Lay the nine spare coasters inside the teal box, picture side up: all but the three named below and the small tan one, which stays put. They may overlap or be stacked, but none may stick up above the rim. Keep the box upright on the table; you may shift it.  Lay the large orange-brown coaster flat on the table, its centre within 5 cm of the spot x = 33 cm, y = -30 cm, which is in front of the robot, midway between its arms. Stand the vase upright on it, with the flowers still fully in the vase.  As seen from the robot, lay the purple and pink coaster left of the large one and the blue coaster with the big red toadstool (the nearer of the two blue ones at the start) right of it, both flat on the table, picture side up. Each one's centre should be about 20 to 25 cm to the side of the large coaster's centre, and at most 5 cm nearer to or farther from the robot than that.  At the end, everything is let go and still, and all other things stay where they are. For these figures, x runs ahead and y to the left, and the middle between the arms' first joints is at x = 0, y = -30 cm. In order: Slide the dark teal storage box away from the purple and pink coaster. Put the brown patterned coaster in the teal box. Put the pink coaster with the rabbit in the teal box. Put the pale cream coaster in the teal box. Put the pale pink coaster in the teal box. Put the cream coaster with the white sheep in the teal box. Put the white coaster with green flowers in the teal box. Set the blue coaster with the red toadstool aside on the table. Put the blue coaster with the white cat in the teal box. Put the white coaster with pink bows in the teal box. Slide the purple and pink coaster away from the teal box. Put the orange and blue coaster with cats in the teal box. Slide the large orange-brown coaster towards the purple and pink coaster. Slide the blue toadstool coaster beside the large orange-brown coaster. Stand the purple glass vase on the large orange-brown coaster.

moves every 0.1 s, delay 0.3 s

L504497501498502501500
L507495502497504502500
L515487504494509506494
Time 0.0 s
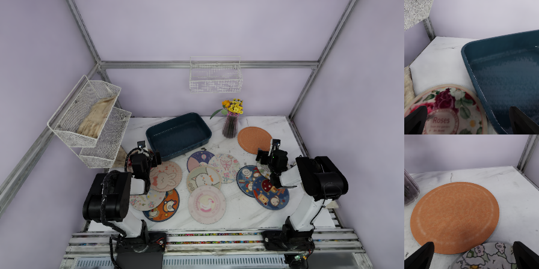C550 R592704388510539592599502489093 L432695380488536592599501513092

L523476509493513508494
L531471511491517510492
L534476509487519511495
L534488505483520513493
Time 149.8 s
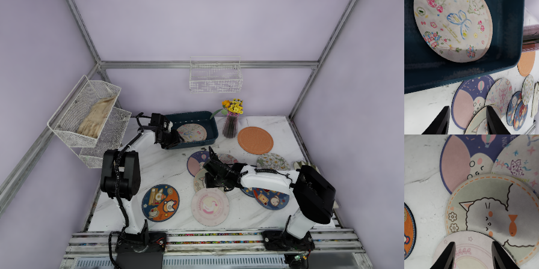C550 R512702340470588536595524519042 L475690388552577536582443504039

R517499483501512502500 L511505465505508506500
R518499482501512502500 L511505465505508507500
R519500481501512501500 L511506465505508507500
R521502481501512501500 L511507466504507506500
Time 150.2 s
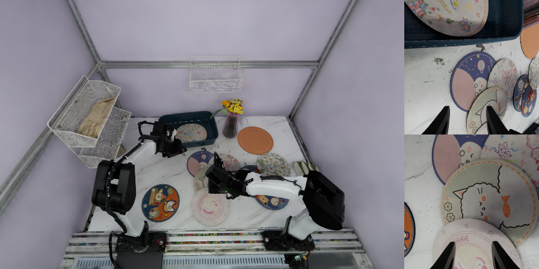C550 R515702334471588539596527510042 L479691373552579533585447494039

R522503481501512500500 L510508466504507506500
R524504481501513500500 L510509465504507506500
R524504481501513500500 L510510465504507506500
R525504481501513499500 L510511466504507506500
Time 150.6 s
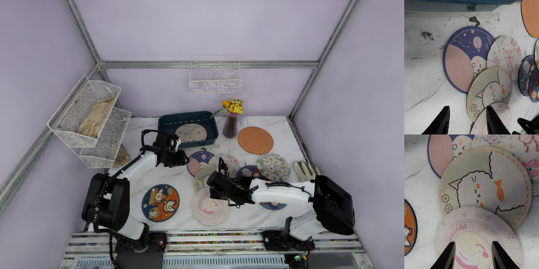C550 R517702329472587541595530503042 L482693361551581530586451485039

R525504482501513499500 L509512466504506507500
R525504482501513499500 L509512467504506507500
R526505482501513499500 L509513467503505506500
R527505483501513499500 L508513469503504505500
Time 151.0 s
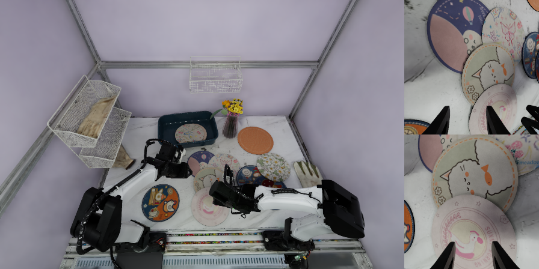C550 R521703322474586543594532492042 L486696345550583527586456474039

R526505486501512498500 L507513473502502505500
R524505491501510498500 L505510482502500504500
R521509494502509497500 L504511490502499503500
R520512496502507497500 L502514495502498503500
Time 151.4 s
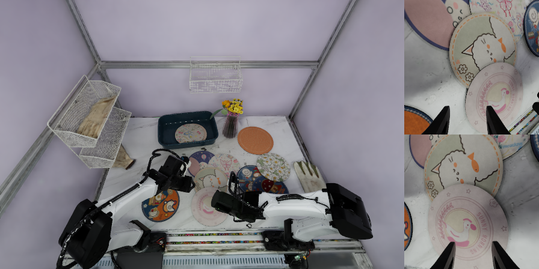C550 R524703316476586545593534485042 L489700334548584524585461465039

R518514496502505497500 L502515496501498502500
R517514497502504497500 L502513497
R514511498503504497500 L503510499502498501500
R511508500503503498500 L503507501
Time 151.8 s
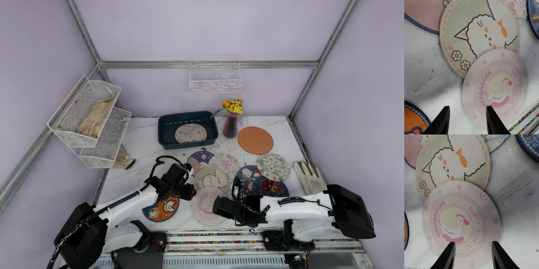C550 R527705313479587545592534478042 L490704327546586523585465462039

R510509501503502498500 L503506503
R511512502503502497500 L502507505501497500500
R512515502503502496500 L502510504
R511515502503501496500 L501512503
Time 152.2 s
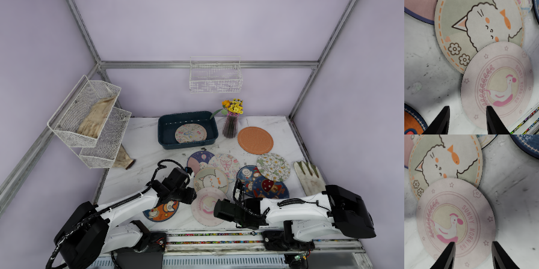C550 R527707312479586546591535476042 L490706326546586523585465461039

R511511502503501496500 L501510503
R510507502503501497500 L501507503
R509505502503501497500 L501505504
R510506501502501497500 L501505503
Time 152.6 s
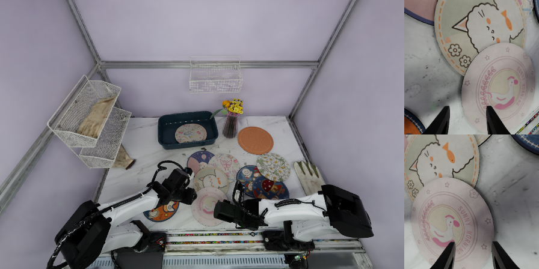C550 R528709312480587546591534475042 L490708326546585524585464461039

R511506501502501496500 L500505502
R511506501502501496500 L500505501
R510505501502500496500 L500502501
R508503501502500497500
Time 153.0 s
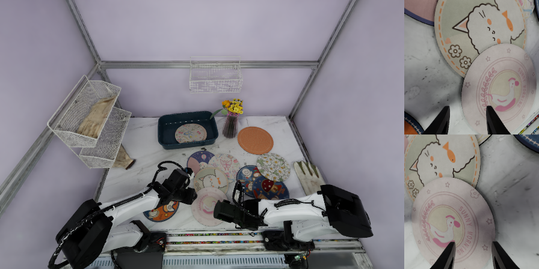C550 R528710313480586546590535475042 L491709326546585524586465462039

R505502500
R503500500
hold
hold
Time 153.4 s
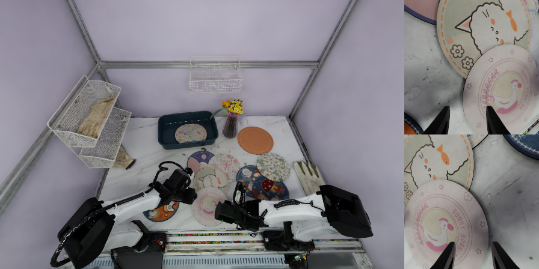C550 R530711313482586548591533475042 L491709327545586525586465463039

hold
hold
hold
hold
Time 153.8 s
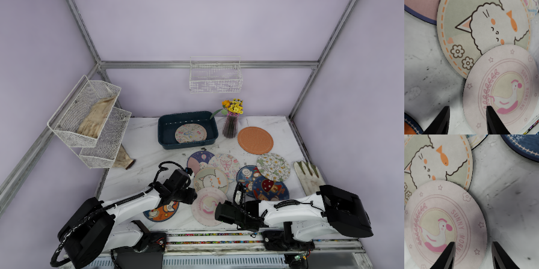C550 R530711313483586548592532476042 L491709327545586525586465463039

hold
R500504498 L502505498
R500509497 L503509496
R500514496 L504514495
R498516496 L504516495
R496515497 L504513499
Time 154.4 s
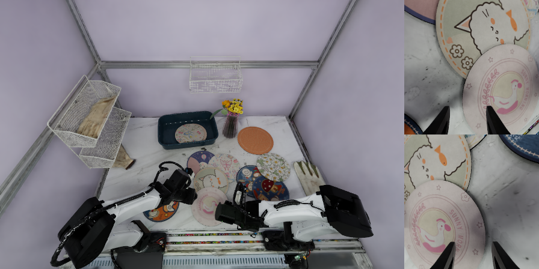C550 R531712312484586548592531476042 L491711326545586524586465463039

R494512499 L504510502
R493509501500501503500 L503507505503499498500
R493508501500501503500 L503506505503499499500
R494508500 L502506501
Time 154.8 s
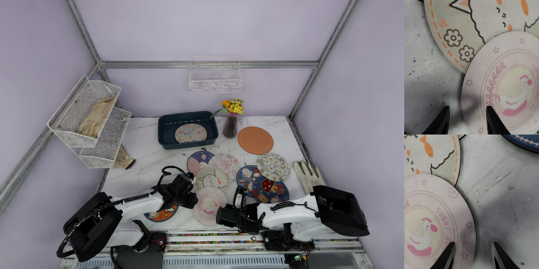C550 R532717311485587548592529476042 L492716324544587522586466463039

R495509499 L502506498
R495508499 L505506494
R494508499 L508505492
R492508498497499500500 L510505492497499502500
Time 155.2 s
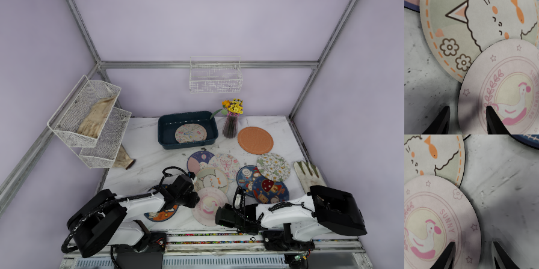C550 R531716312483585550591533476042 L494716325546585526585465461039

R491507498496499500500 L510504492496498502500
R491507497496499500500 L509503493496498501500
R490506498496499501500 L510503491496500500500
R489506498496499501500 L511502490495501499500
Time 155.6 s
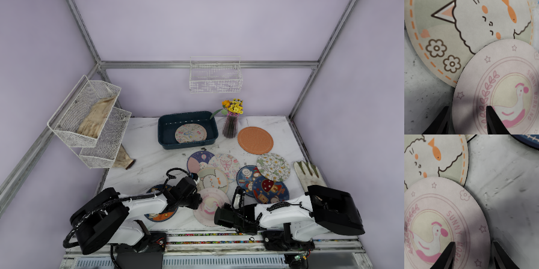C550 R530716313483584551591533476042 L497716325545585528586468461039

R488505498496499502500 L512502489495502498500
R488505498496499502500 L512500489494503497500
R488505498496499503500 L512499489494503496500
R488505498496499503500 L512496489494504496500
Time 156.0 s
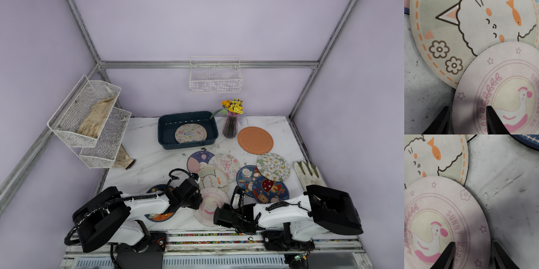C550 R530717313485585551592531476042 L497716325541586531589471464039

R488505498496499503500 L512493489494504496500
R488505498496499503500 L512490489494504496500
R488505498496499503500 L512488490494504496500
R488505498497499504500 L512484491493504491500
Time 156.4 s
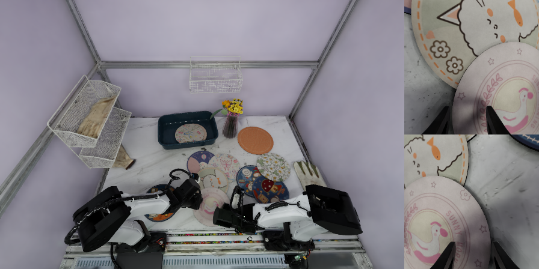C550 R530717313485585551592530476042 L497716325540586531589472464039

R488505498497499505500 L513481493492504486500
R487504498497499507500 L514478495490504479500
R487503498498499508500 L516476496488505474500
R487503498498499510506 L516478494487507471500
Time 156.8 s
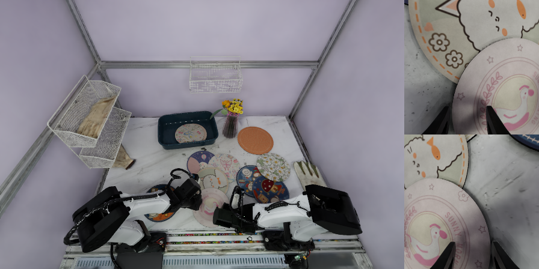C550 R530717313486585551592530476042 L496716323540588527589470465039

R487502498498499510506 L518479493488508470500
R487502498498499510506 L520480492489509470492
R488503497497499508500 L522479492490510470492
R489503497497499507500 L526480491491510471492
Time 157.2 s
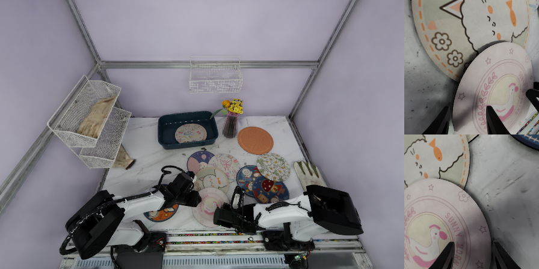C550 R529716313483584552591533476046 L496714324553583518584453472039

R489504497497499506500 L531479489492512470495
R489504497497499506500 L534474488493512469491
R489503496497499506500 L536467487494513467493
R492500494496498507500 L534461486494513469485
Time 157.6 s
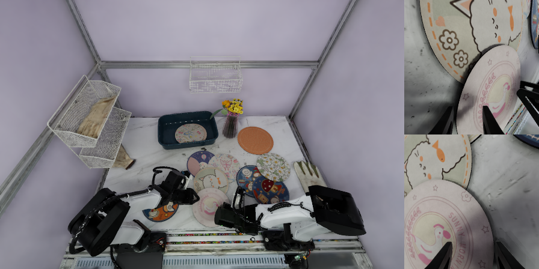C550 R529716313481583553590536476050 L495715324565575512576438481029

R499496492496498506500 L522462491496508476489
R505484490496498506500 L515464492496506481487
R508472490496499505500 L508470493496504486492
R509465493496499499490 L504472495497503490491
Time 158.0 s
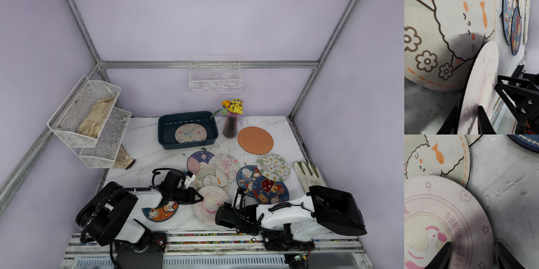C550 R530716313481582553590536477050 L502710323581559504558421481016

R510467495494499492490 L500480496496501496500
R505477496494499491493 L497480503497500498500
R504487496495499493500 L496475510
R506497496496499494500 L493471525500498497500
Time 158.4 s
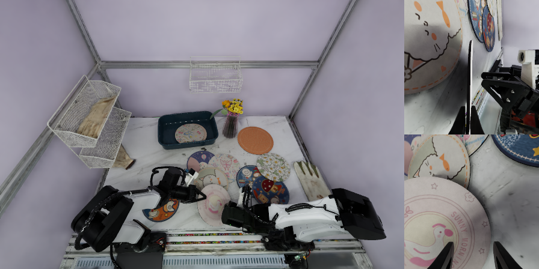C550 R533706312478583552589539476041 L505701320589546498545413481002

R503499497497499497500 L490471532501497497499
R497497498 L489473534501497497499
R494496498 L490477532500498497499
R493496499498499502500 L492481529499499498499
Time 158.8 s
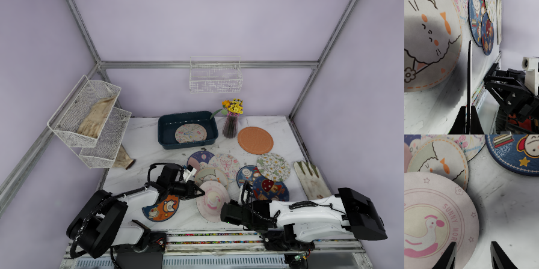C550 R535704311484585550592532475039 L503695327588547502546413485002

R494496499 L493482525500499498499
R495498499 L495482521500499497499
R497499499 L496484515501500497499
L497486513500501497499
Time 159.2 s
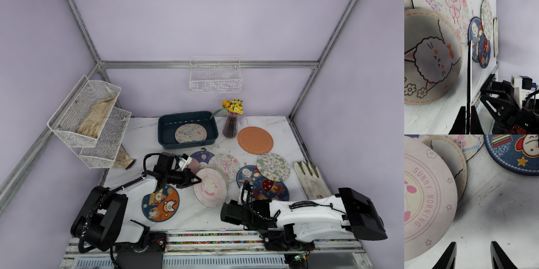C550 R535703311483586549591532475039 L500691339588547508548413488002

L498487512501501497499
L499486512501501497499
L499486510502501497499
L499486510502501496499
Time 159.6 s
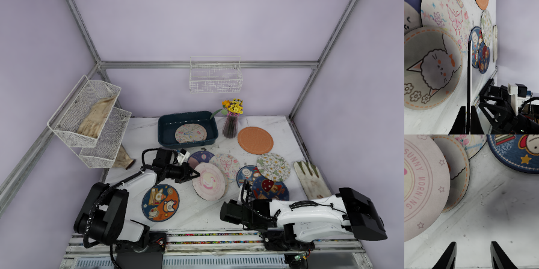C550 R534703311482586548591533475039 L499689343588547510548413490002

L498486510502501496499
L498487511502501497499
L499487509502501497499
L501488506502502497499
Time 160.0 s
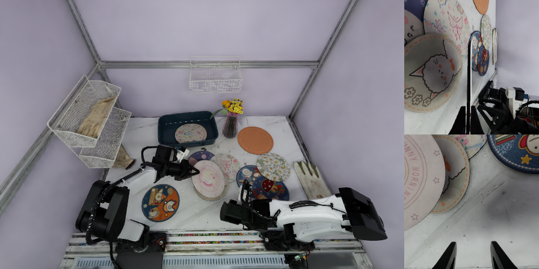C550 R534703311483586548591532475039 L498688346587547511548413491002

L501489503502502497499
L500490503502502497499
L501489503502502497499
L501489503502502496499
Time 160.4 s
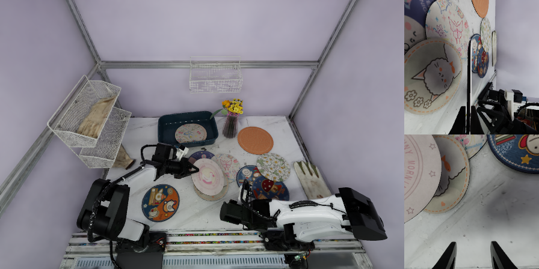C550 R534703311483586548591532475039 L498687347587547511548413492002

L501491503502502497499
L500494501501501498499
L500497500
hold
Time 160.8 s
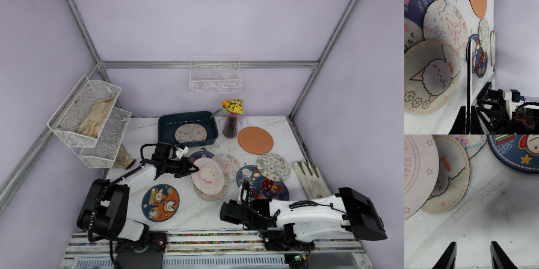C550 R534703311483586548591532475039 L498685348588546511547412490002

hold
hold
hold
L498497508501499500499
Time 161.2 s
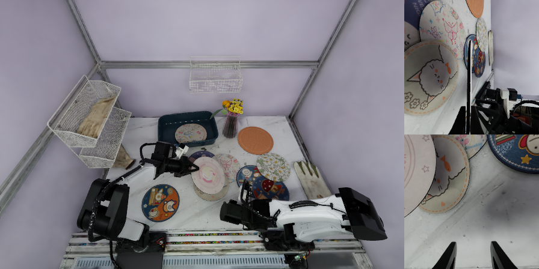C550 R534703311483586548591532475039 L498685348589545511546412490002

L496494515501497500499
L494490528501495500499
L492490536500494500499
L491491538498493500499
L490492539498493500499
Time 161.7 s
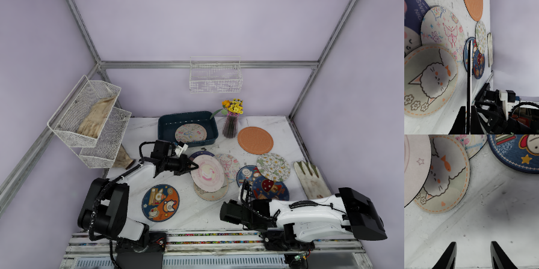C550 R534703311482586548591532475039 L497683351589544513546412489002

L490493538497492500499
L490494540497492500499
L494498527496494501499
L493499528496493501499
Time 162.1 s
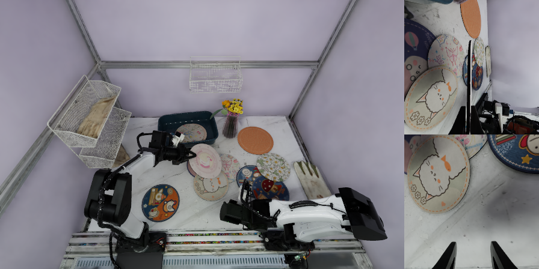C550 R534703311482586548591532475039 L494678366588543520546412491002

L492500531496492501499
L489499541496490501499
L490501532497491502499
L490502533497491502499
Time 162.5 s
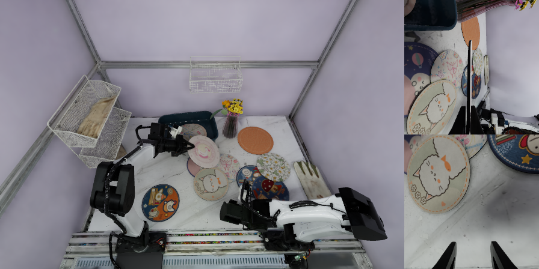C550 R534703311482586548591532475039 L492676375587543524545411493002

L490503535497491502499
L488502545497490501499
L490505533497491502499
L489506532496491502499
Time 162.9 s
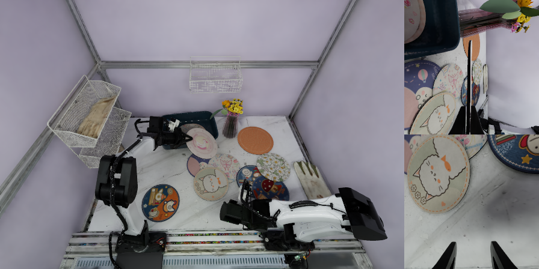C550 R534703311482586548591532475039 L490673387585543530546411497002

L490506535497491501499
L488505545497489501499
L489507534497490501499
L489508534497490502499
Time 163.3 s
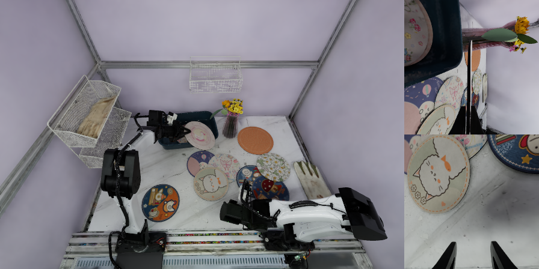C550 R534703311482586548591532475039 L487672398583543535546411500002

L489507538498490502499
L488507547498489501499
L489510535497491501499
L488518532496490501499
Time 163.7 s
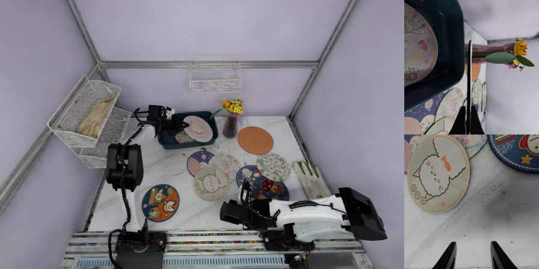C550 R534703311482586548591532475039 L485672409581543540546411503002

L489523533496490501499
L491521531497491501499
L492532524498492501499
L493539516499494501499
